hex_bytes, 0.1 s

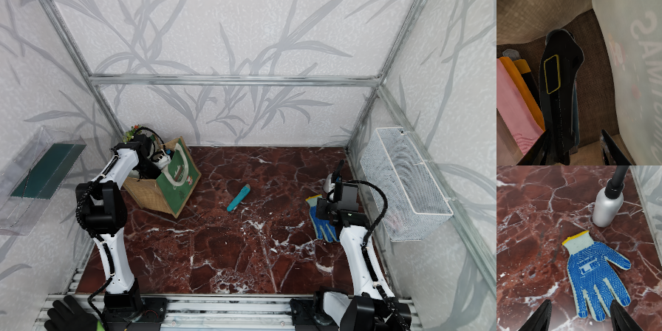R 290 764 427, 9 77 63, 99 0 -14, 58. L -342 829 574, 28 95 13, 81 -16 -56, 46. Camera 929, 0 78 63, 100 0 0

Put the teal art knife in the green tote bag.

80080080080080080065180080080080080080085A
